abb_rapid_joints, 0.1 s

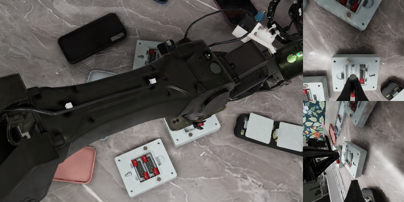R joints 7 115 70 -61 -56 -31, 282 -132 72, -27 80 -53, 33 -44 -83, 0. L joints -59 118 93 -60 -12 -82, 242 -31 70, 22 5 -97, 39 -92 4, 9. Camera 11 13 723, 35 3 -94, 1 -100 -3
T_ROB_R: MoveAbsJ [7.2,115.1,70.2,-61.5,-56.0,-30.8], vmax, fine, tool0;
T_ROB_R: g_MoveTo 0.0;
T_ROB_L: MoveAbsJ [-59.1,118.3,92.8,-59.8,-12.4,-82.1], vmax, fine, tool0;
T_ROB_L: g_MoveTo 9.3;

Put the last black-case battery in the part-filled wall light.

T_ROB_L: MoveAbsJ [-60.4,118.8,92.4,-58.0,-14.4,-83.3], vmax, fine, tool0;
T_ROB_L: g_MoveTo 1.6;
